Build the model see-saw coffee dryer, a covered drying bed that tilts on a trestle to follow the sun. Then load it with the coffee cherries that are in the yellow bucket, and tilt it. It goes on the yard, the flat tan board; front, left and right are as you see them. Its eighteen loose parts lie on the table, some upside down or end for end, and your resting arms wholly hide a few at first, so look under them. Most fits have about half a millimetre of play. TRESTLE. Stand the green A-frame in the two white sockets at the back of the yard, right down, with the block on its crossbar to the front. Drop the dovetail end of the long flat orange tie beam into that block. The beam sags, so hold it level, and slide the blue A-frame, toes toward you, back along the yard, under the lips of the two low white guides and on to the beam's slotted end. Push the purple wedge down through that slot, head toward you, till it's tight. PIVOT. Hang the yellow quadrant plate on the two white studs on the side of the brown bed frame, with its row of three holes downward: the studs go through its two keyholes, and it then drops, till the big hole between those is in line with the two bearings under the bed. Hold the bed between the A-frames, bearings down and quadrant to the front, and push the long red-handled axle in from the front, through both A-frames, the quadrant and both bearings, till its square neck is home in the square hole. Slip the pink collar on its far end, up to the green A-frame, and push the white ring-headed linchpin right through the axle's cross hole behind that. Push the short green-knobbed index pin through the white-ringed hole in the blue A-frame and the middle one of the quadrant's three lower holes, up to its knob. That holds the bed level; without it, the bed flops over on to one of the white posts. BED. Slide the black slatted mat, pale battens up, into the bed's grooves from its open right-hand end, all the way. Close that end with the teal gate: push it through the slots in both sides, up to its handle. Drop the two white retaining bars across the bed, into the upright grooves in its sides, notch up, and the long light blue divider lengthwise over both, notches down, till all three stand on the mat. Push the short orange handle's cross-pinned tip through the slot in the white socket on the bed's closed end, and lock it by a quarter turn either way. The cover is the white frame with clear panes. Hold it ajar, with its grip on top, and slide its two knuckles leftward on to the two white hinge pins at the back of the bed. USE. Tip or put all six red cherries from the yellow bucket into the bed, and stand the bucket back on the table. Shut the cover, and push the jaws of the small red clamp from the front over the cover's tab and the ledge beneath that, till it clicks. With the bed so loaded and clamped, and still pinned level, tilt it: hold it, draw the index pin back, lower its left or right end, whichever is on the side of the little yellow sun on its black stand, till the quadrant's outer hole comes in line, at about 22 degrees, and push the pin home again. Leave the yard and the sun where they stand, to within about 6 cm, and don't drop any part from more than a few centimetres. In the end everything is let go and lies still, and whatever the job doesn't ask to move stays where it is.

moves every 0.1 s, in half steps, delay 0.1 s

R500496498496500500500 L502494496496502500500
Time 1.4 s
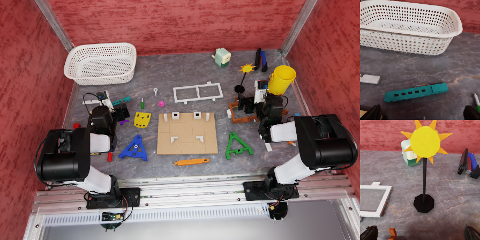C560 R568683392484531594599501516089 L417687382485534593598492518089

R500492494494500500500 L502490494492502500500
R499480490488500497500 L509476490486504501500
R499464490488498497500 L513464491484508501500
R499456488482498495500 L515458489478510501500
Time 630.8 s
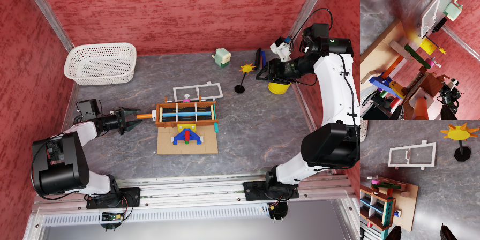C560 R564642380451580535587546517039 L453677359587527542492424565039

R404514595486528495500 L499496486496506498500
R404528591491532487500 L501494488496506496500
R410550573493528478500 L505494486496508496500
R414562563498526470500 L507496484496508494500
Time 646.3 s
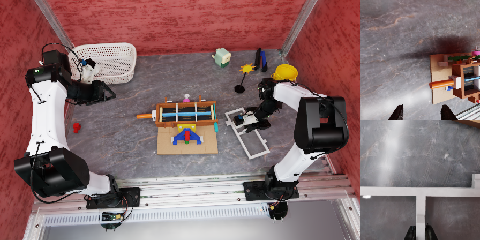C560 R564699352469593483467506594008 L430650362542582540590457494040

R500512504508500500492
R500510508512500501492
R499510512514500501492
R499510512512500501492
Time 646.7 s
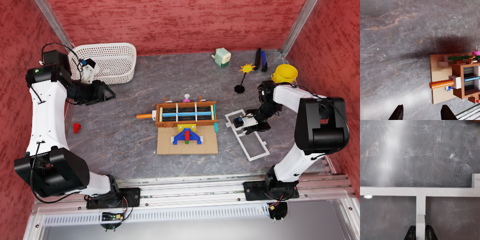C560 R564702351469594483467505594008 L430650362542582540590457494040

R499508514510500501492
R499508514508500500492
R499510512
R499508510
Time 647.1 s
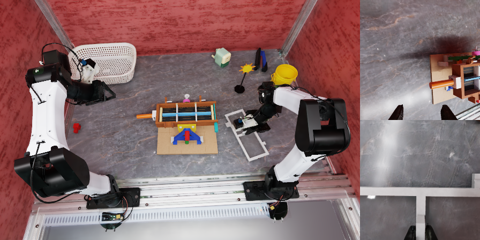C560 R564703351469594486466503594008 L430650362542582540590457494040

R499508510
R499508510
R500506508
R500506508
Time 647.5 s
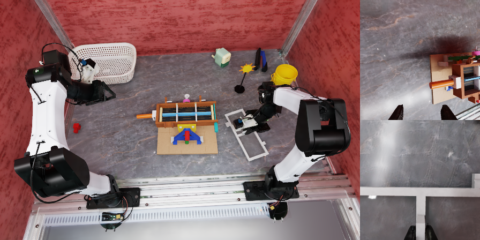C560 R564703352469594487466502594008 L430650362542582540590457494040

R500506506
R500506506
R500504504
R502504504
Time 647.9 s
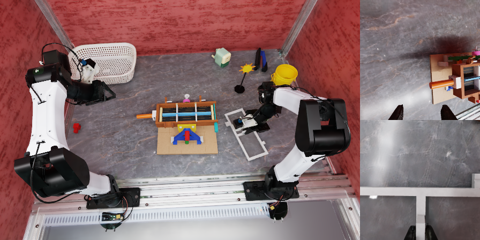C560 R564703352468594488466501594008 L430650362542582540590457494040

R502504502
R502504502
R502504502
R500500500
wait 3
R502496500500500500525
R502494498500500500525
R502494498500500500520
R502494494
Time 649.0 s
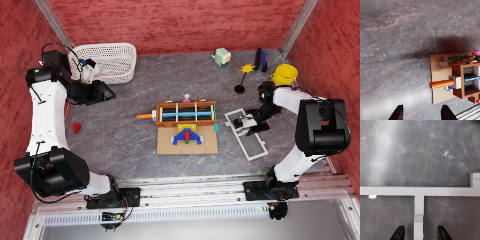C560 R564703353468594489466500594032 L430650362542582540590457494040

R504486496 L520488499498506498500
R508478496 L540478496496510498500
R512468499 L575464490492518498500
R512458501 L599456488488522497500
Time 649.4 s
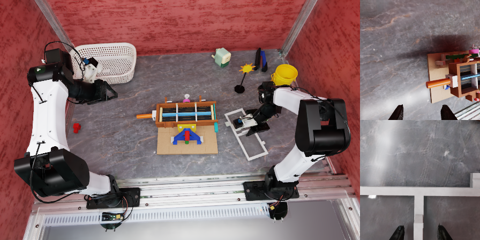C560 R564703353468594489466500594032 L432649361543582539590457492040

R516446505 L617460479482526499500
R518440503 L622468471476526501500
R514436501494512502500 L622478463476526505500
R506434498490522503500 L621482459475524509500
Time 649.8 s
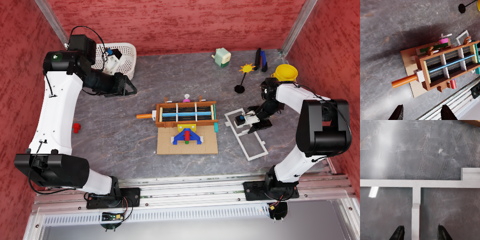C560 R565698354468594489466500594032 L454639359551581528585455474040

R496436500484536505500 L617488455479524511500
R488434501479550509500 L615492457481524513500
R484428507475564511500 L613500457485524513500
R483424511473576512500 L611504456489522515500
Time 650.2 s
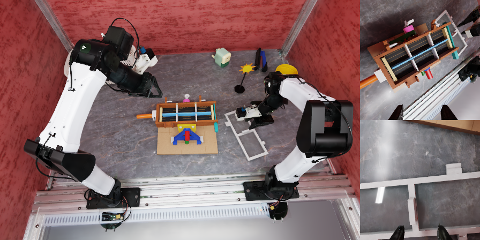C560 R565692356465593489480504598032 L477634351553584512580455459040

R483416517471586512500 L613512457493522516500
R485410519469592512500 L613516459497522516500
R489402523469594514500 L616524463503524514500
R492398526471596514500 L618532467505524514500
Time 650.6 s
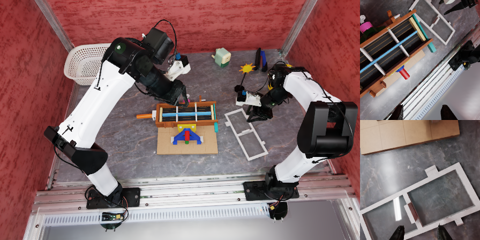C560 R562682361457590494518515597032 L497634342551586501572458445040

R499394524473598516500 L620542473511524511500
R503392522473598516500 L623546481516522507500
R509388519477600519500 L621554489522522505500
R515386519479598521500 L622558499526522502500
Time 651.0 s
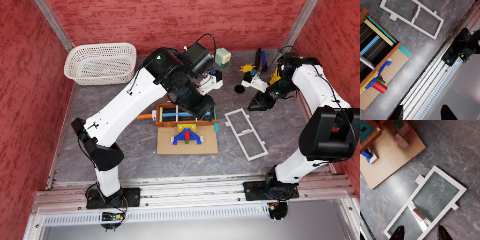C560 R562669366452587506557526578032 L516640333547588495563463432040

R521392513483594521500 L619566513530522498500
R525396514487588519500 L619574523532522496500
R525412510491576517500 L608582534532520496500
R524424507493566516500 L600592540532520498500
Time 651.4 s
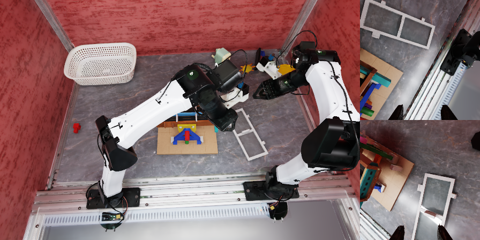C560 R566656369451585521582536545032 L534649331548588498552470420040

R520448505497552512500 L581590545530518500500
R518466505501540510500 L569582546530516500500
R514476505504526506500 L557574547528514500500
R512482505506516504500 L549572545526512500500
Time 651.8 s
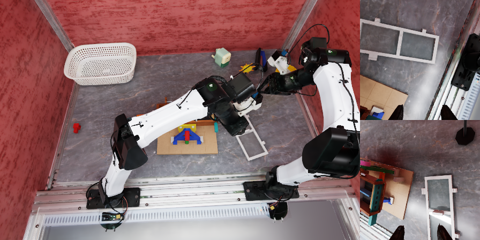C560 R568651370453583529588542523032 L544661335548588504544480413040

R508484504506510502500 L543572545522510501500
R506484504506506500500 L539576544520510501500
R504484502506506500500 L536572542518508503500
R504482502506504500500 L530572542518506503500
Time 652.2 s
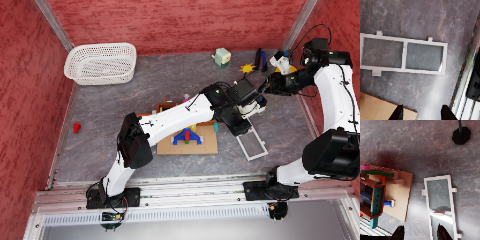C560 R569651370453583531588543519032 L550669339549587508539487409040

R504484502506504500500 L528568540516506503500
R504488502 L526568540516504503500
R502490502 L526570540514504505500
R500494502 L522572541514504505500
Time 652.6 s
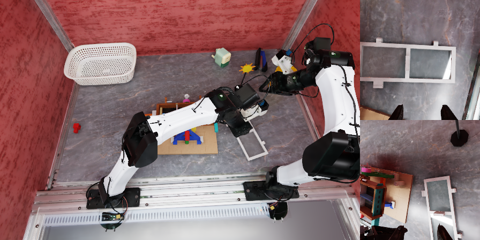C560 R569649370453582533589543518032 L553676343550586511535492407040

R500494502 L520574541512502505500
R500494502 L520572541512502505500
R500496502 L520568537510500505500
R500496502 L520568535508500504500
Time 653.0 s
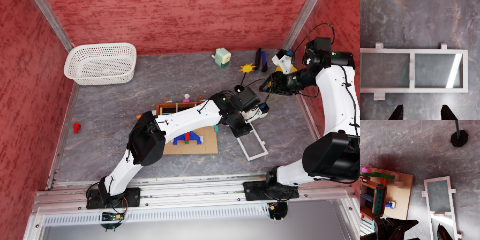C560 R569649370453582533588543518032 L556683346549586513532496405040

L520560531508498502500
L520552531508498500500
L522544529508498500500
L524546527508498500500
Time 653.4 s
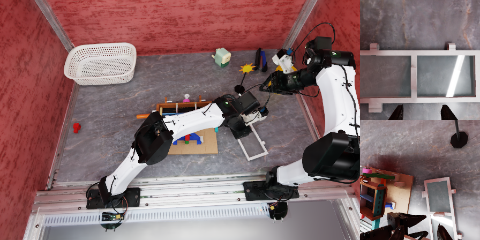C560 R569649370453582534588543518032 L558691348548587513532497405040

L519540525506498500500
L515528523506498500500
L511518519506498500500
L509512519506498500500
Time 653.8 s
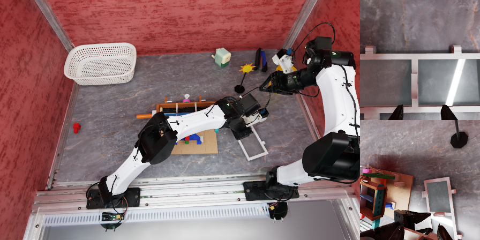C560 R569649370453582534588543518032 L560694349548587514531498405040

L507516518506498500500
L507516518
L505516514
L501512510
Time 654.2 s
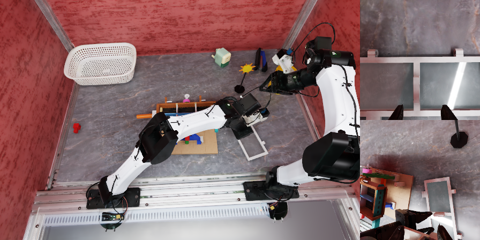C560 R569649370453582534588543518032 L561695350548586515531499405040

L500504506
L500498504
hold
hold
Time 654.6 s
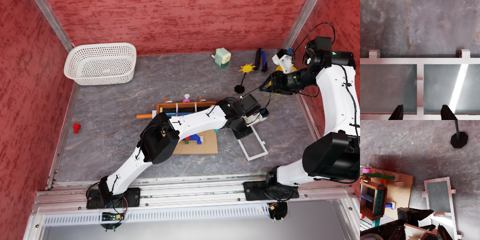C560 R569649370453582534588543518032 L561696351548586517532501405040

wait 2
L506512502
L512524505498498500500
L514528507
L512532505
L510526503
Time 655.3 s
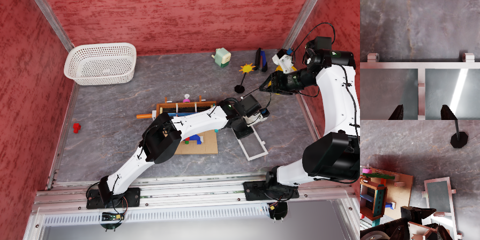C560 R569649370453582534588543518032 L562699352548586517532501405040

L512518503
L510510503
L510510503
L510514501
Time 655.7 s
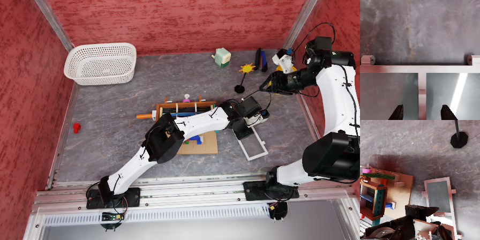C560 R569649370453582534588543518032 L563701353547586517532501405040

L508514500
L506516498
L504514498
L506510498
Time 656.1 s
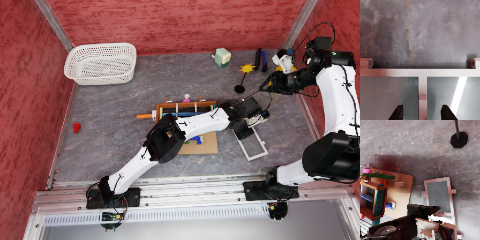C560 R569649370453582534588543518032 L564703353548586517532501405040

L504508498
L502504498
L502502496
L500504496
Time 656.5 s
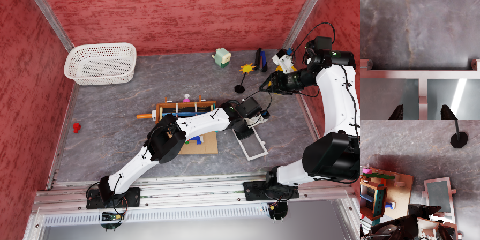C560 R569649370453582534588543518032 L565703353548586517532501405040

L500504496
L500504496
L500504496
L500504496498500502460
L500504496498500502460
L500504496498500502482
L498504498498500502493
